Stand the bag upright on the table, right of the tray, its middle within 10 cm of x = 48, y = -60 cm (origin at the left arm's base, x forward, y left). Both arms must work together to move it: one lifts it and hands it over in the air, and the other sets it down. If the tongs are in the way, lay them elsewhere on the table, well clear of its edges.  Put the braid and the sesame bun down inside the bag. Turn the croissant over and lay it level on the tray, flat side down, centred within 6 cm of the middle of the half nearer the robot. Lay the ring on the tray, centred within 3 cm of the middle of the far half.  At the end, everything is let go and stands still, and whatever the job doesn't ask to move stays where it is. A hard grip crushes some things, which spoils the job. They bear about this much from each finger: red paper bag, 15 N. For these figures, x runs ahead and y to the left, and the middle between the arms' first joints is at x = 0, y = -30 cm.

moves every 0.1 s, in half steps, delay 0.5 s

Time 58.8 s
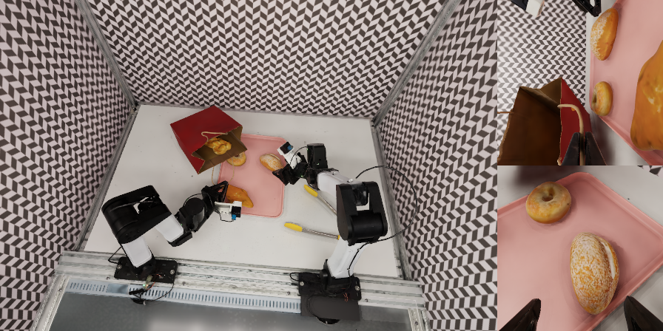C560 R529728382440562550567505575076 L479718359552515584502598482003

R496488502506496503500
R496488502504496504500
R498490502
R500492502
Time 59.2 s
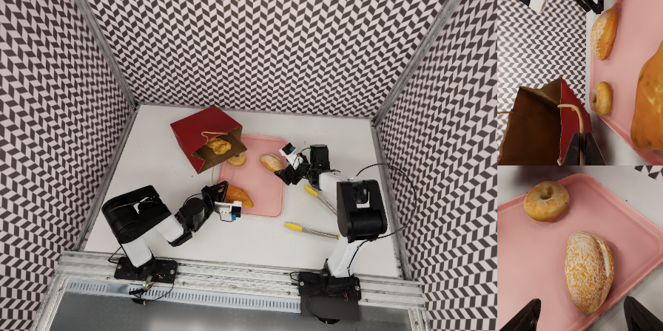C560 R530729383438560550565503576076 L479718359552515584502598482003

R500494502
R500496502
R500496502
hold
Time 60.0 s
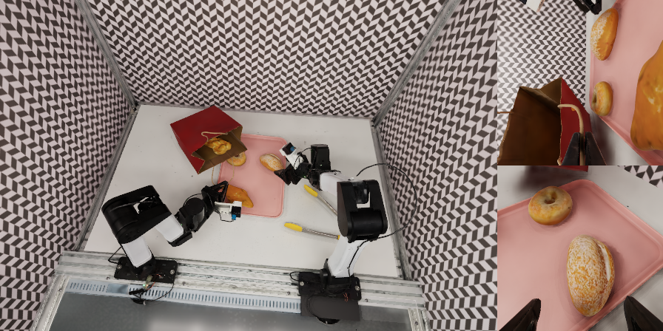C560 R530728383436558550563502578076 L479718359552515584502598482003

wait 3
R495512512
R492526525
R485542535
R477550540
R475548536
R469540533
R476524526
R486512519
R493504513
R495502510
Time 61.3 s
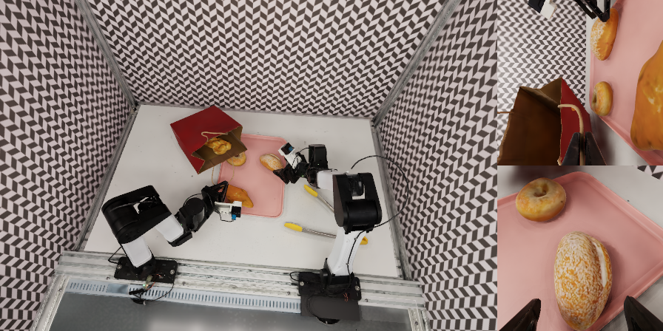C560 R529733386436558550563503578076 L479718359552515584502598482003

R495504508
R495506506
R496508502498502498460
R498506500498502498460
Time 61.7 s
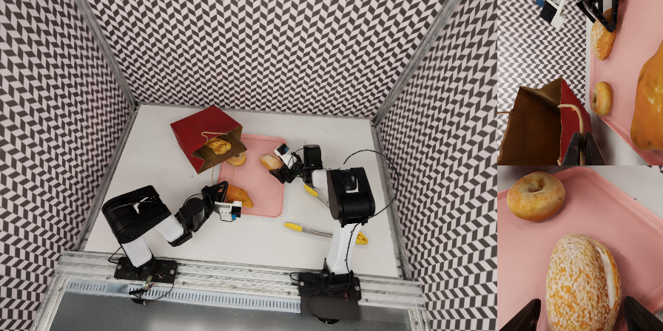C560 R526738389435558550562502578076 L479718359552515584502598482003

R500504498500500498472
R502504498500500498480
R502502498500500500480
R500502498500500500480
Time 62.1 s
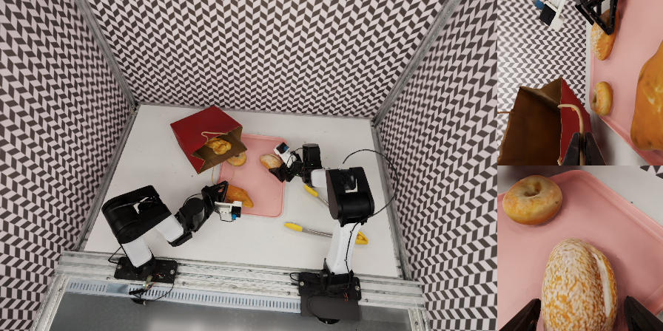C560 R526738391436557551563502578067 L479718359552515584502598482003

R500474496
R500446494
R497420484502500496490
R492394475505500492490
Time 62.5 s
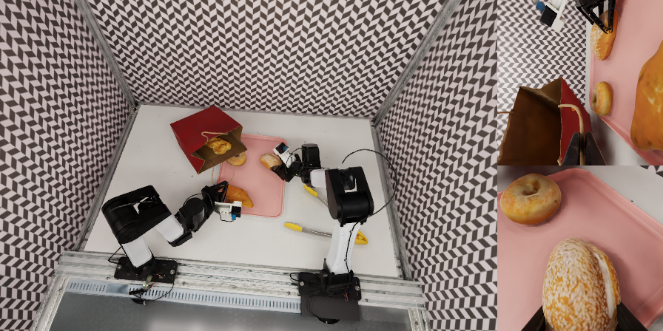C560 R525738391437558551564501577051 L479718359552515584502598482003

R488388471507498491490
R484400457509498485490
R485420445507500481490
R485430433508500477490
R491454443504500480490
R489462443504502478490
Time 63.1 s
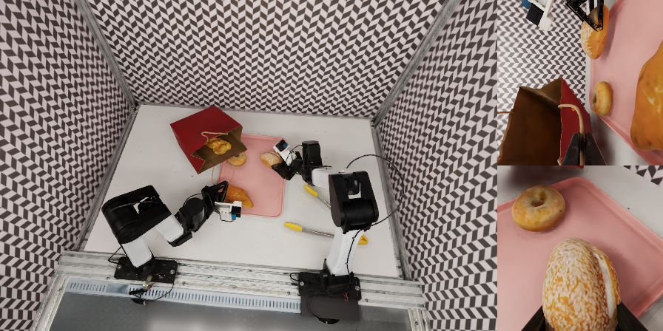C560 R525732389438559551564501577051 L479718359552515584502598482003

R485464443506504473490
R474454432508502471490
R483456445508502477490
R482458453510504475490
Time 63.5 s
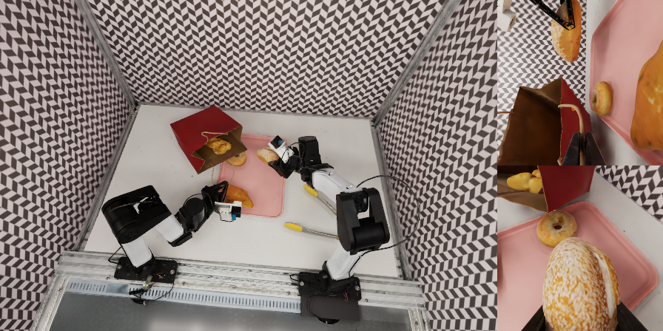C560 R520715383442560555563490577051 L479718359552515584502598482003

R478464458510506471490
R462456453511506467490
R471448466514504475490
R472442480518508476490
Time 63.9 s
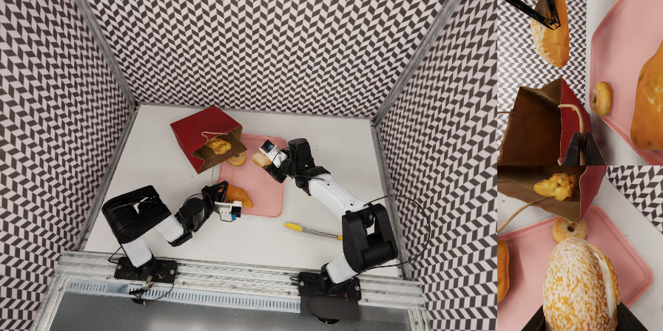C560 R515708375448563557561481577051 L479718359552515584502598482003

R466448483518510474490
R452448480518510470490
R461462485514508477490
R469478494512512475490
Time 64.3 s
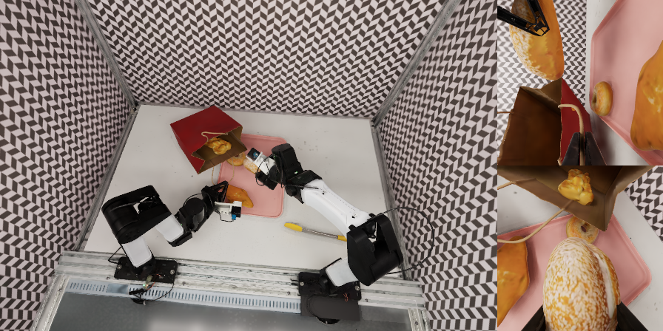C560 R507705367456568558555470578051 L479718359552515584502598482003

R474490498510514473490
R466486501510512475490
R464480497510510479490
R484480499511510483490
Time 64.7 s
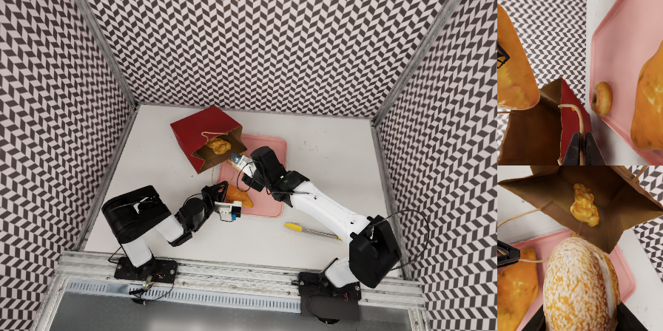C560 R496697363462567564550457575051 L479718359552515584502598482003

R492482503509510487490
R494486502507508489490
R492488503505508490490
R492488503505506492490
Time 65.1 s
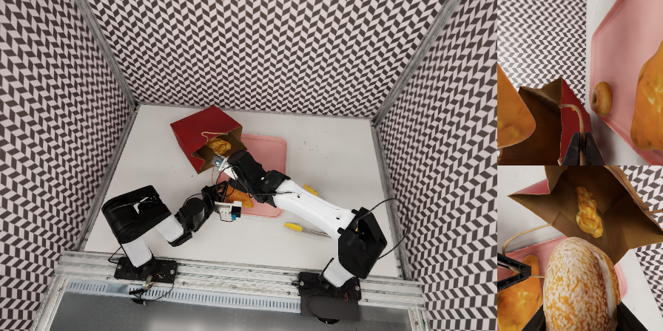C560 R488696362471568568545447572051 L479718359552515584502598482003

R494488502505506492490
R494486502505506494490
R492486503505506494490
R496486500504504496490
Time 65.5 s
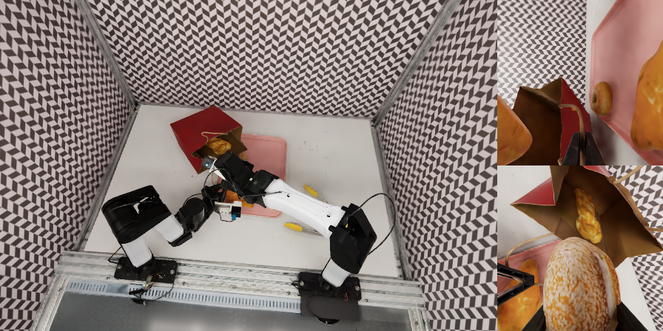C560 R484695362476567570543442569051 L479718359552515584502598482003

R502488500504504498490
R508488501
R508488501
R508488501
